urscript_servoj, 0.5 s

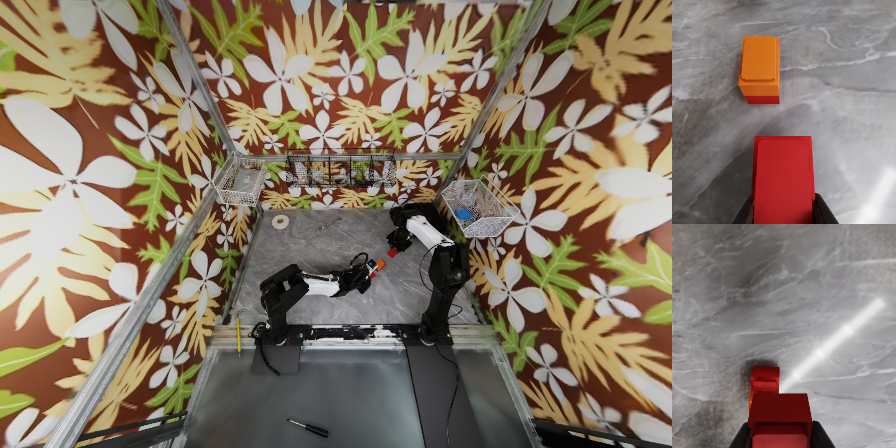R joints 12 110 93 -72 0 62, 353 -223 118, 0 1 -100, -76 -65 0, 31. L joints -61 103 51 9 -8 -7, 234 -79 61, 45 -57 -69, -78 -62 1, 31. Camera -138 52 922, 64 2 -77, 0 -100 -2
servoj([0.2042, 1.9150, 1.6190, -1.2579, -0.0029, 1.0773]) # right
rq_move(171) # right
servoj([-1.0713, 1.8023, 0.8849, 0.1626, -0.1381, -0.1148]) # left
rq_move(170) # left

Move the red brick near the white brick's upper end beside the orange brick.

servoj([0.2042, 1.9150, 1.6202, -1.2579, 0.0005, 1.0773]) # right
rq_move(255) # right
servoj([-1.0848, 1.8949, 0.8061, 0.3481, -0.1797, -0.1398]) # left
rq_move(255) # left
